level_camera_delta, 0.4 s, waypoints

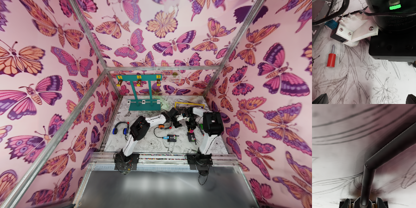R 321 854 348, -1 91 -41, 100 0 -3, 27. L 221 792 408, 72 69 11, 15 0 -99, 85. Camera 872, -2 78 63, 100 2 0

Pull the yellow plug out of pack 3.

R503499519502540500480 L500500500500500500501
